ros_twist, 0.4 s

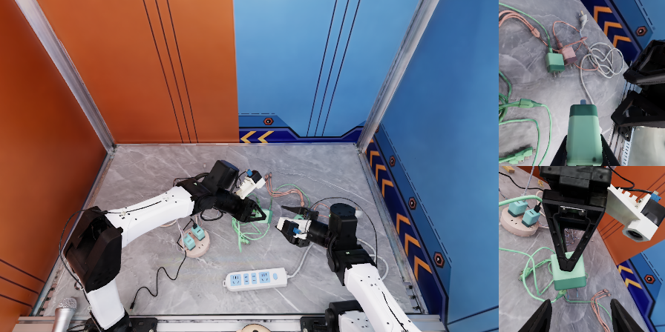R 262 -159 188, 57 77 -29, 72 -30 62, 57. L 281 -93 172, -2 -79 -61, -67 -45 59, 25. Camera -124 -61 875, 65 0 -76, 0 -100 0

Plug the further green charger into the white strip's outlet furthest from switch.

right_twist: {linear: {x: 0.024, y: -0.023, z: -0.017}, angular: {x: 0.18, y: 0.32, z: -0.62}}
right_gripper: {position: 0.057}
left_twist: {linear: {x: -0.013, y: 0.024, z: 0.000}, angular: {x: 0.13, y: -0.02, z: -0.08}}
left_gripper: {position: 0.014}
